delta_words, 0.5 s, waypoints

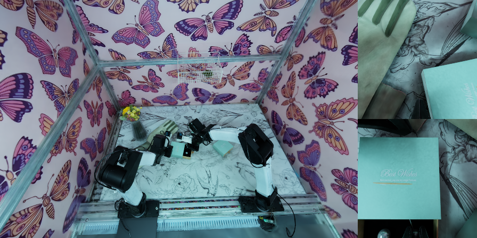R 35 831 480, -49 87 10, 19 0 98, 12. L -89 838 487, 26 72 65, 93 0 -38, 0. Camera 872, -2 76 65, 100 2 0

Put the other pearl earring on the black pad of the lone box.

R right 4 down 7 near 6 tipnear 1 tipright 1 open 15 L right 0
